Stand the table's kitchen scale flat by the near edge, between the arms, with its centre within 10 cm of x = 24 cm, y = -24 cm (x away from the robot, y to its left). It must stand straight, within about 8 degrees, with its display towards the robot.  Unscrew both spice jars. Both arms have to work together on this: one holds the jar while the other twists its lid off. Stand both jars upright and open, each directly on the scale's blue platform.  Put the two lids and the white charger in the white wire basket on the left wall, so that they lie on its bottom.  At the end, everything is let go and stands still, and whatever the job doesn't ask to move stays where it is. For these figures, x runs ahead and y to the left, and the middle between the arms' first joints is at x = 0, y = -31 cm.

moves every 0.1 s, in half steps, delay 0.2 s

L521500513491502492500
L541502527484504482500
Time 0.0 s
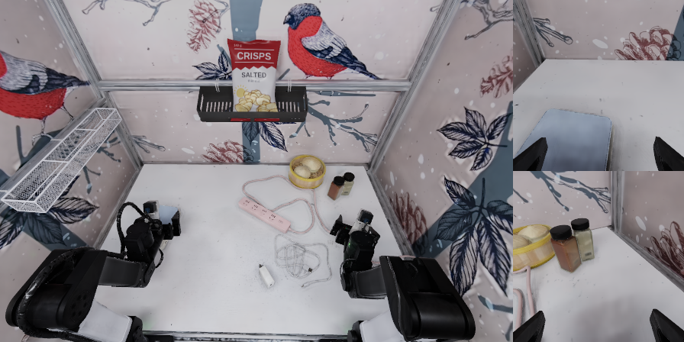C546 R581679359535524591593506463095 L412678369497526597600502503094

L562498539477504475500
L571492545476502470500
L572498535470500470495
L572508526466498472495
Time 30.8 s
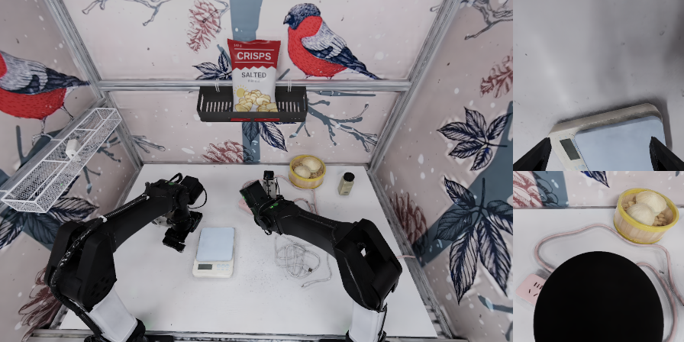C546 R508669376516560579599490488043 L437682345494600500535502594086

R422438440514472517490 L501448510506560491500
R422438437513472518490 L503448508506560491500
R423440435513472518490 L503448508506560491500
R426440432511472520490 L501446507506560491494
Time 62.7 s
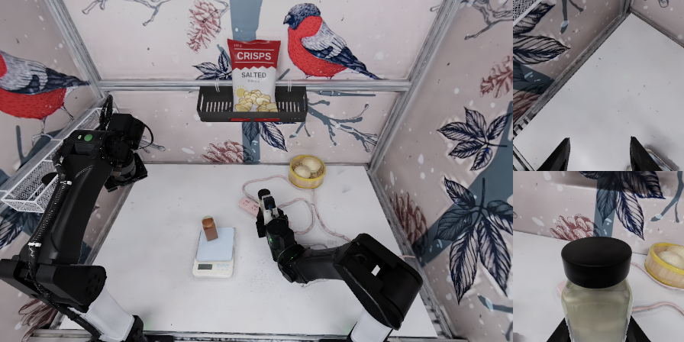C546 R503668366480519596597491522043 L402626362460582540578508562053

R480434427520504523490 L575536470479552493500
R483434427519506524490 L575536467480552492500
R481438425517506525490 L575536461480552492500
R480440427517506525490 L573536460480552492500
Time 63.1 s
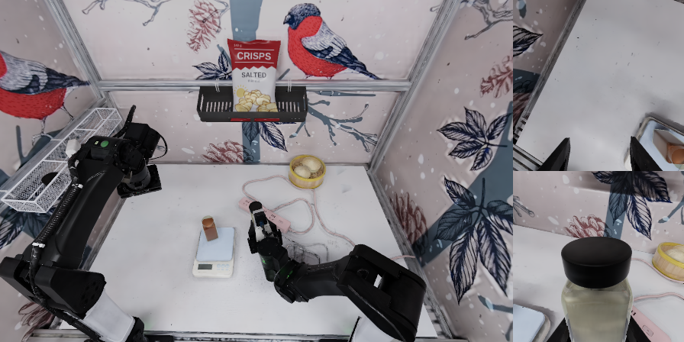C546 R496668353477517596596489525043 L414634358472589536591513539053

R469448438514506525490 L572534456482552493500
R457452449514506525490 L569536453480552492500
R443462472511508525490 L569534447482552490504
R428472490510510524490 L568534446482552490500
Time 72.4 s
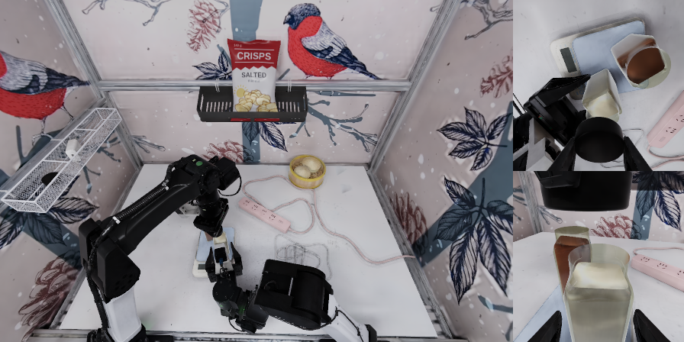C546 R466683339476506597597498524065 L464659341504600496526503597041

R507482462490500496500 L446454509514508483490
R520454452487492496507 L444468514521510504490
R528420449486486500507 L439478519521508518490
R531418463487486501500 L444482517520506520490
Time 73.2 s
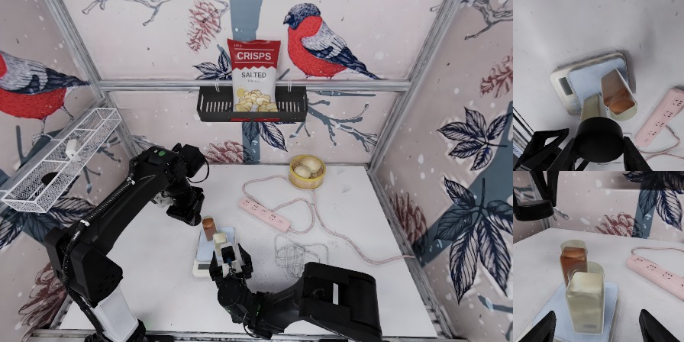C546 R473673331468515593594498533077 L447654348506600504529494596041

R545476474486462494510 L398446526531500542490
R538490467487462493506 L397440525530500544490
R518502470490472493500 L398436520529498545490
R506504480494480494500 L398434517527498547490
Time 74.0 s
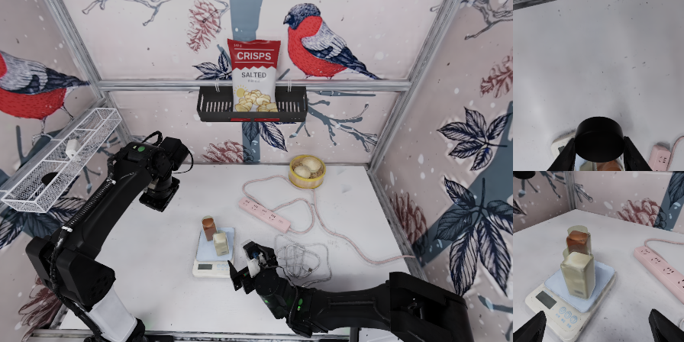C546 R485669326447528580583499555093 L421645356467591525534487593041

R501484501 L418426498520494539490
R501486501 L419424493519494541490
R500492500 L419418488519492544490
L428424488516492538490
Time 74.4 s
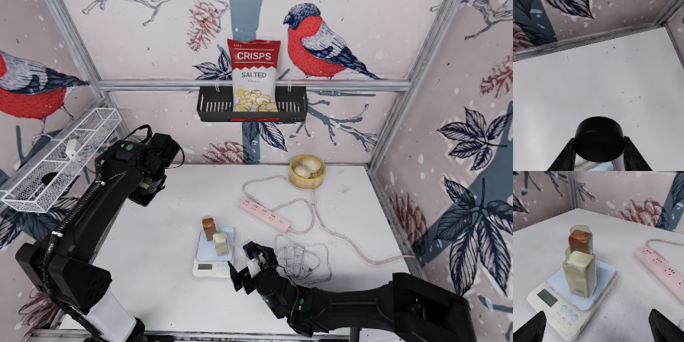C546 R485668325446529579582499557093 L409637358449580531534487593041

L425416482516490541490
L422410476516490544490
L431418476514490540490
L431410471514488542490
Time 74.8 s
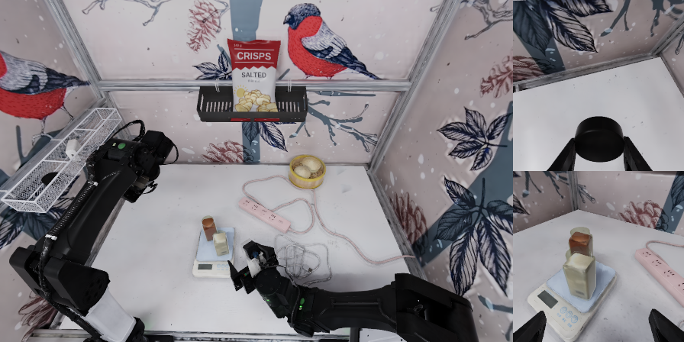C546 R485668325446528579582499557093 L400629358435568532534489593041

L431404468514488545490
L439414468513488541490
L433412462512486537490
L428410459510484535490
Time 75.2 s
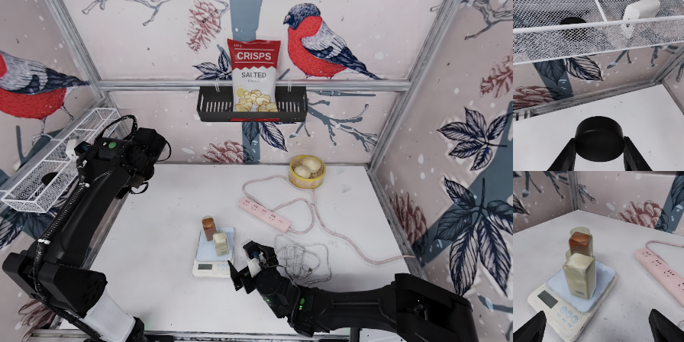C546 R485668325446528579582499557093 L392620356422554531532492594041

L425410459509482534490
L421416458506482525490
L419424459501482516490
L412436461500484503490
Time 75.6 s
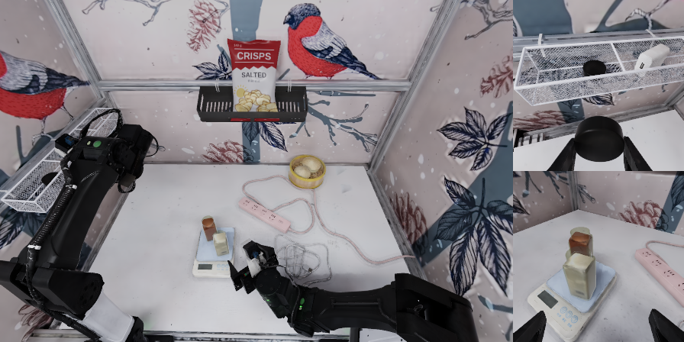C546 R485668325446528579582499557093 L382612353413542525526497596041

L414452468499488493490
L442476482496496490490
L455494497496504484490
L462502507496510482490
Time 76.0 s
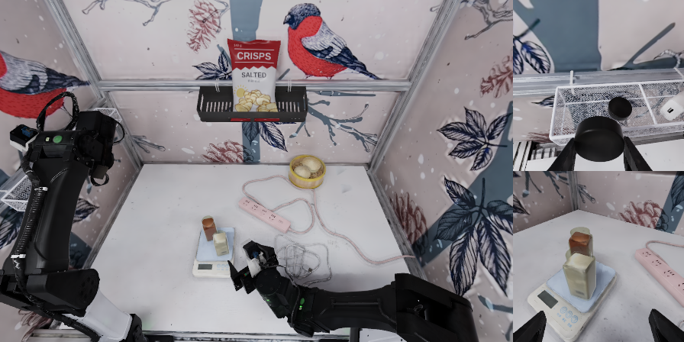C546 R485668325446528579582499557093 L367602346410540515515496599041

L459500510500510480490
L465496507503508483490
L475494511506510486490
L480496511506510489490
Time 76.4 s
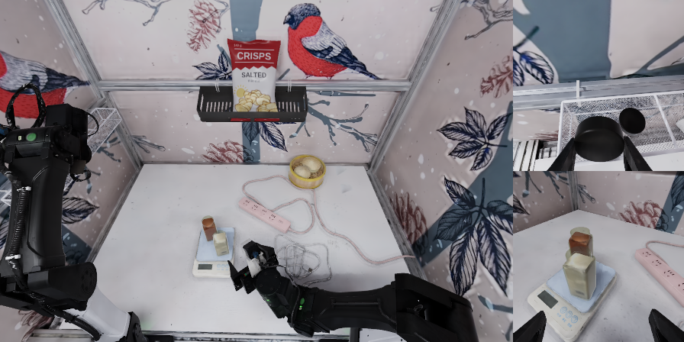C546 R485668325446528579582499557093 L360602345413548514515499599041

L482494510506508491490
L483492509507508493490
L483490509508506494490
L482488507508506494490
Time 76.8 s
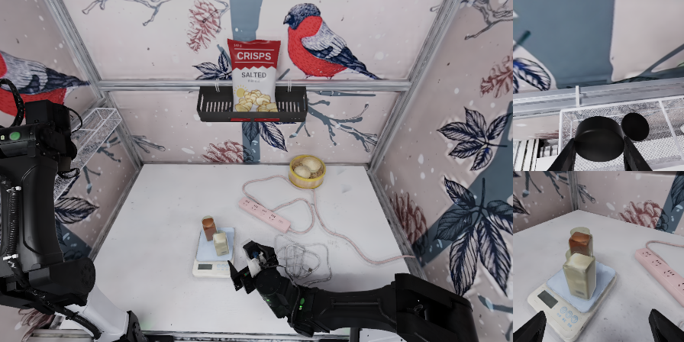C546 R485668325446528579582499557093 L356602345417553515517499598041

L482488507510506496490
L487490510508506497490
L494492509508504497490
L499490510510504499490
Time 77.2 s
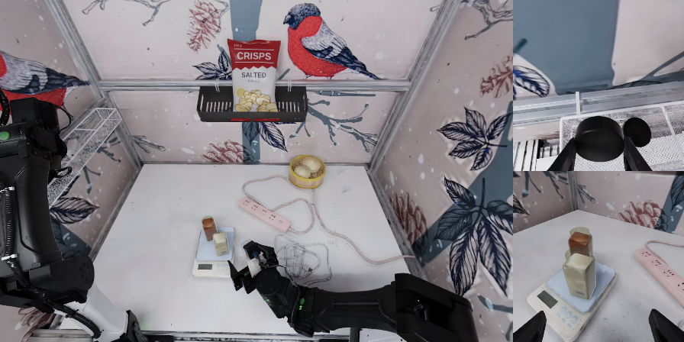C546 R485668325446528579582498557093 L353602344418555516519499598041

L497488508508502500490
L497490506508502500490
L497490506508500500490
L497492503507500501490
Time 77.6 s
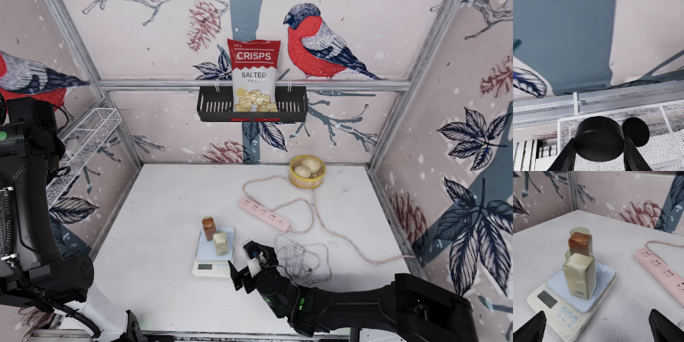C546 R485668325446528579582498557093 L353601345419556518520498598041

L497492503507500501490
L497494503
hold
hold
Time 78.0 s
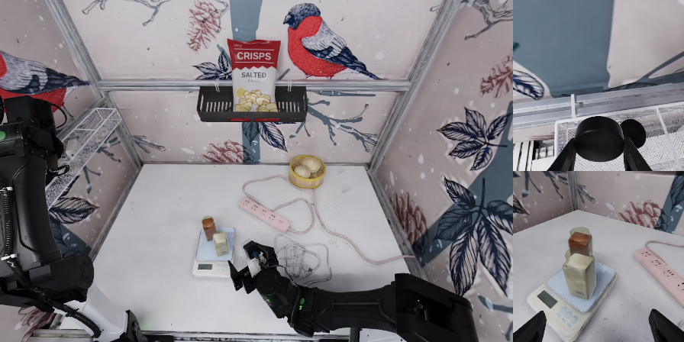C546 R485668325446528579582498557093 L353601346419556519520496598041

L501500496
L503500494
L503498494
L503496494
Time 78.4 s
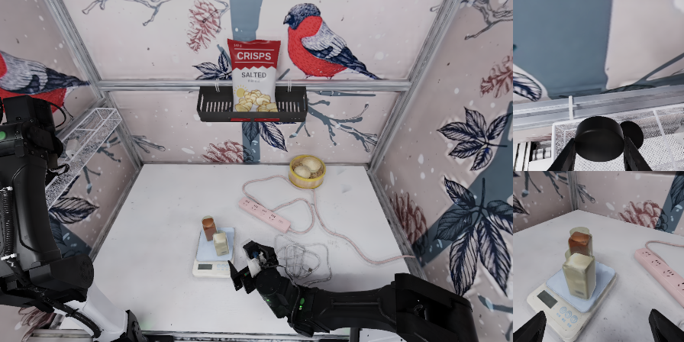C546 R485668325446528579582498557093 L353601346419556520520495598041

L503496494
L501498496
hold
hold
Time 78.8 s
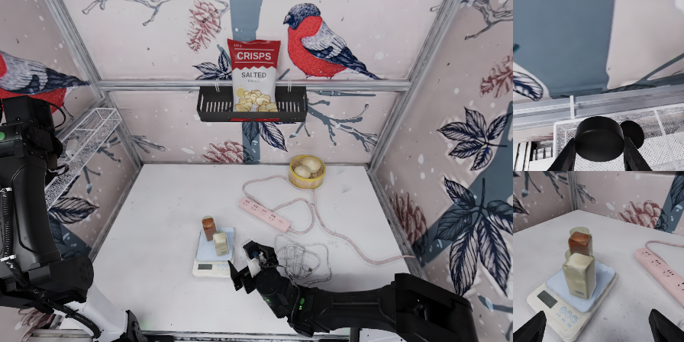C546 R485668325446528579582498557093 L353600346419555520520494598041

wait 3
L493522504496506487490
L487542507493512473490
L484564510491514463490
L489578517490516459490
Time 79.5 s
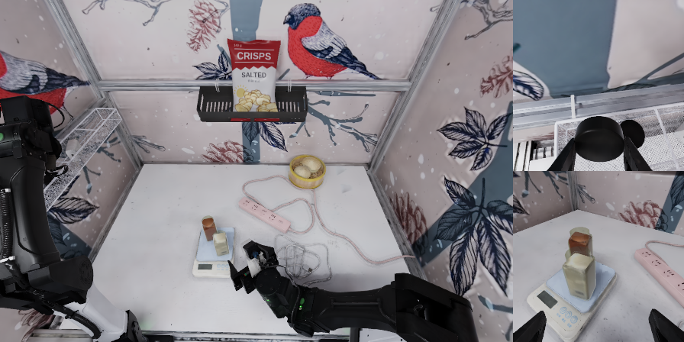C546 R485668325446528579582498557093 L352601345421557521521494598041

L500580523490516462490
L504576524490512468490
L506556520493508476490
L504538516494506486490
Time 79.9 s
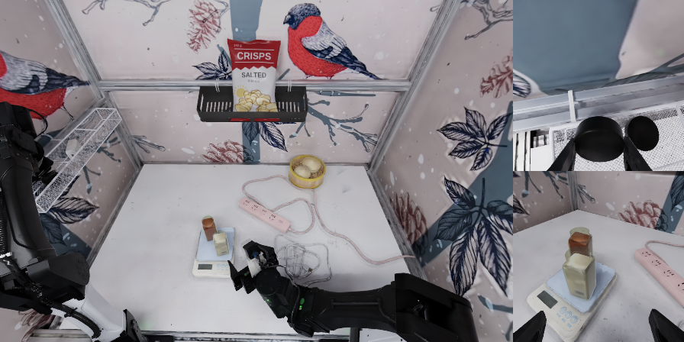C546 R485668325446528579582498557093 L350609345432570522524493597041

L503524511496504490514
L500520508496502493512
L500518508496502493511
L499518507494502494500
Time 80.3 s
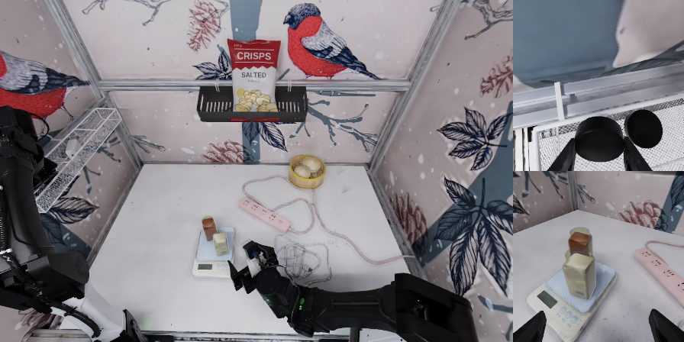C546 R485668325446528579582498557093 L350613346437574523526492596047

L497516506496500496500
L499510504
hold
hold
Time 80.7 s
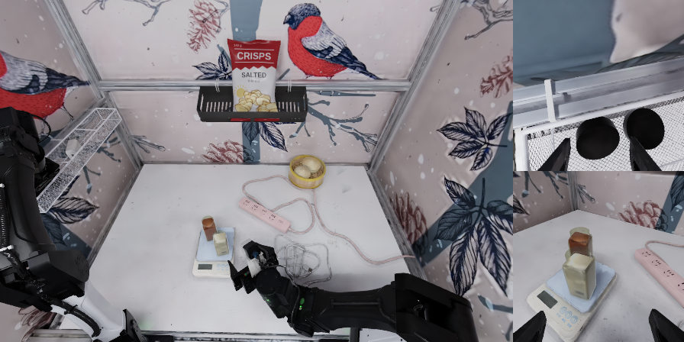C546 R485668325446528579582498557093 L350615347439576522526493596052

L503468497503500511500
L506436497506500523500
L527410498509500537520
L547400498510498544520
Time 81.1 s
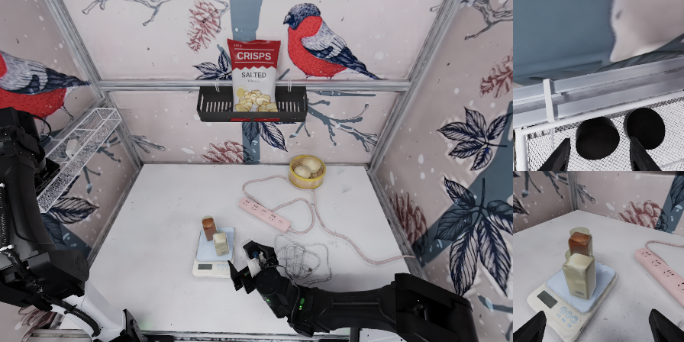C546 R485668325446528579582498557093 L350614347438575522526493596052

L548426494506496537533
L531440483509492528523
L514452472510488521512
L510456470510488518500
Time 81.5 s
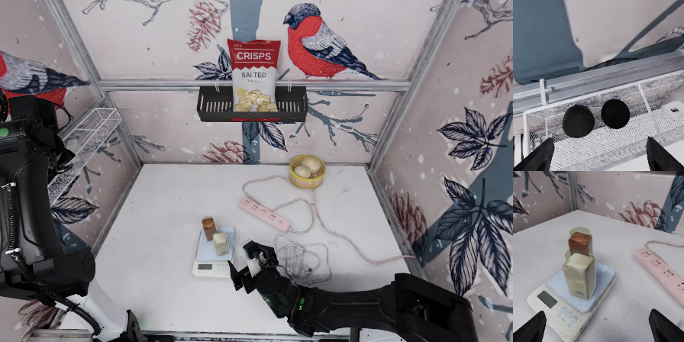C546 R485668325446528579582498557093 L358605351429565527532496595087

L513462476510492516500
L518468482509494514500
L517472483509494514500
L511474483509494511500
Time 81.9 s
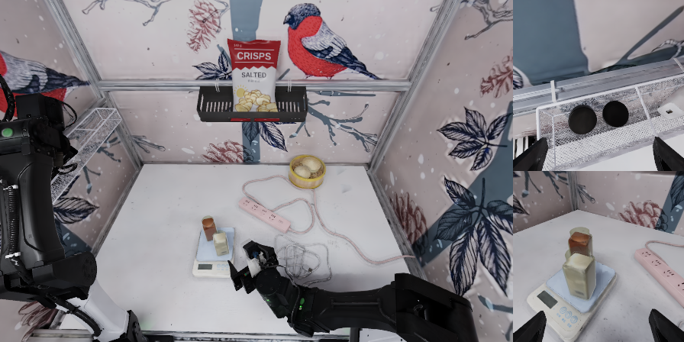C546 R485668325446528579582498557093 L360602350425560526530496595093

L506474483510494510500
L500472483511494508500
L500474486510494507500
L500472486510496507500
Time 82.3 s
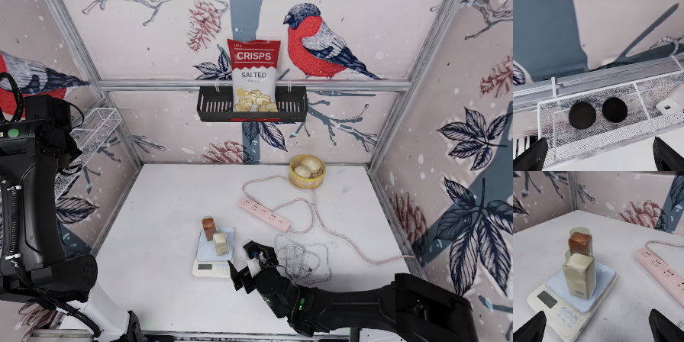C546 R485668325446528579582498557093 L361602349423559526530497595093

L500472486510496507500
L501474487510496507500
L501478490509498506500
L501488496
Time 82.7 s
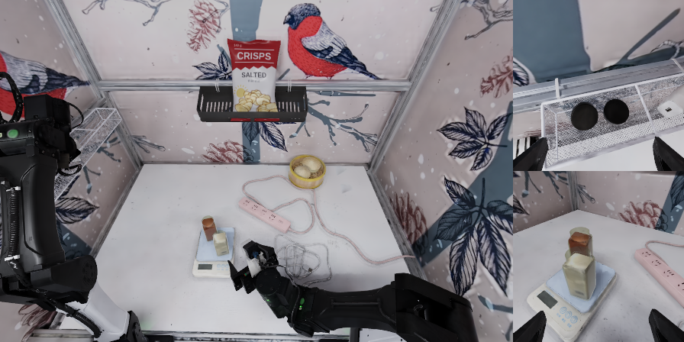C546 R485668325446528579582498557093 L361601348422557526529496596093

hold
L500506506
L500508506
L500508506
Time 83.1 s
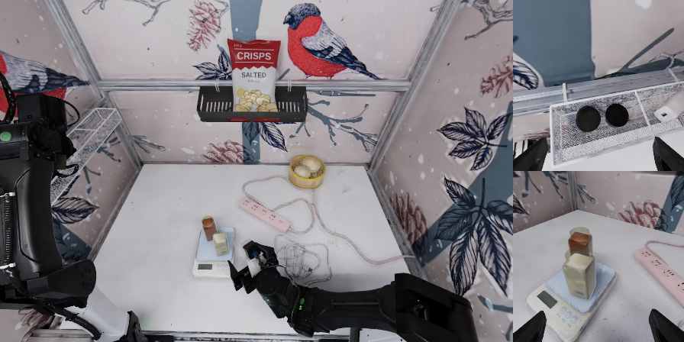C546 R485668325446528579582498557093 L361598347420554527528493596093

L500508506
L500508506
L500508506
L500508506
L500506506
L500506506
L500504506
L500504503
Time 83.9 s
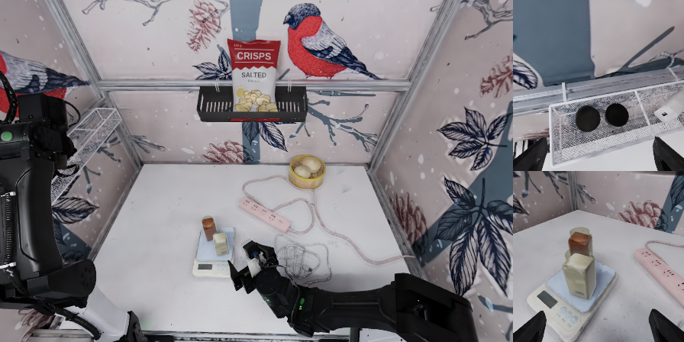C546 R485668325446528579582498557093 L361598347420554527528493596093

hold
hold
hold
hold
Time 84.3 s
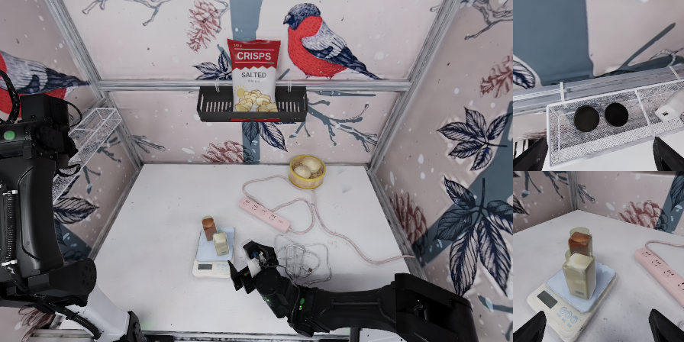C546 R485668325446528579582498557093 L361599348421555526528494596093

hold
hold
hold
hold
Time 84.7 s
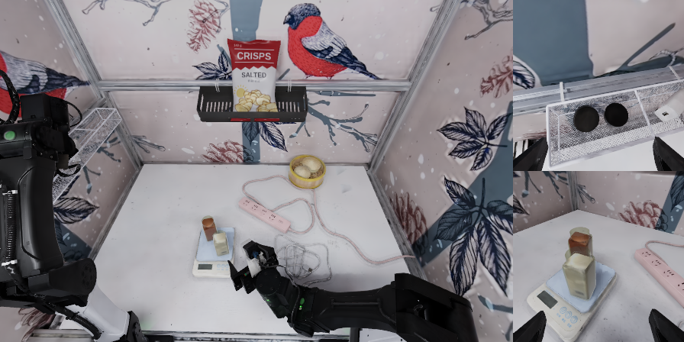C546 R485668325446528579582498557093 L361599348421555526528494596093

hold
hold
hold
hold
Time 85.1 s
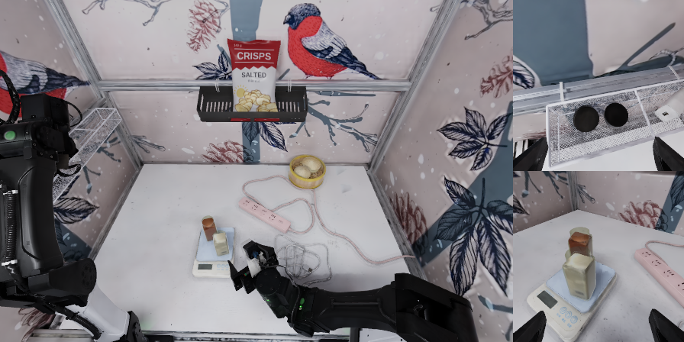C546 R485668325446528579582498557093 L361599348421555526528494596093

L500496497
L500496497
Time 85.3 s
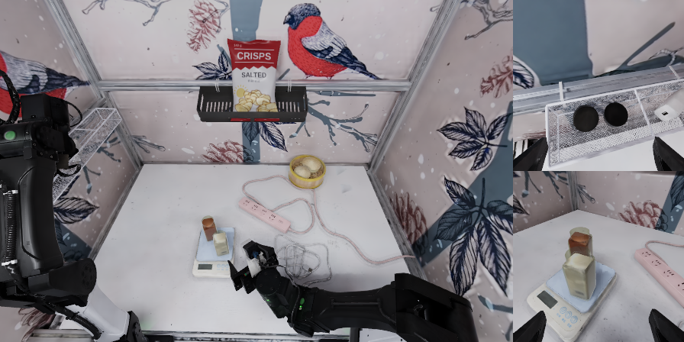C546 R485668325446528579582498557093 L361599348421555527528494596093

done
